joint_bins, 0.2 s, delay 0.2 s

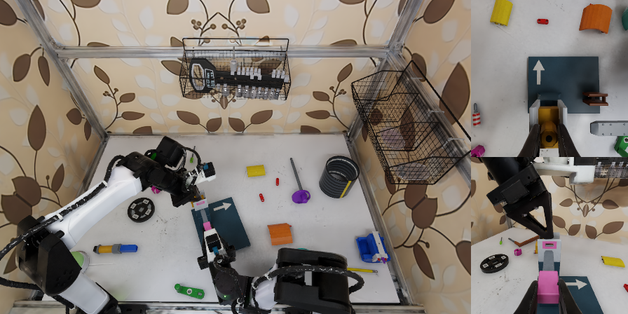R joints 80 101 26 78 59 -3, 200 18 175, 93 36 3, 36 -93 1, 20. L joints -31 94 84 -56 17 35, 305 61 194, 17 -45 -88, -94 -35 -1, 16. Camera -112 -78 901, 63 3 -78, 2 -100 -2

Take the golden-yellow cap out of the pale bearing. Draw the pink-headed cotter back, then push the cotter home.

128 128 128 128 128 128 0 128 128 128 128 128 128 0
